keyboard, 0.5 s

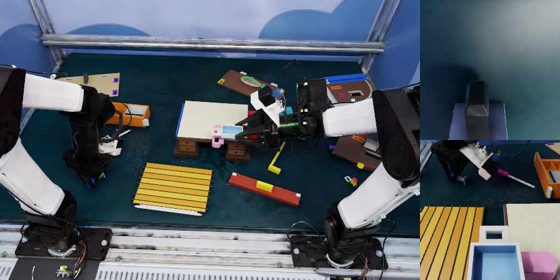R 77 552 534, -97 25 8, 9 2 100, 33. L -307 669 464, -12 97 -22, 88 0 -47, 15. Camera 686, 0 74 68, 100 0 0

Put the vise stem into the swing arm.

R> x33 L> d1 r47 w1 e4 x15
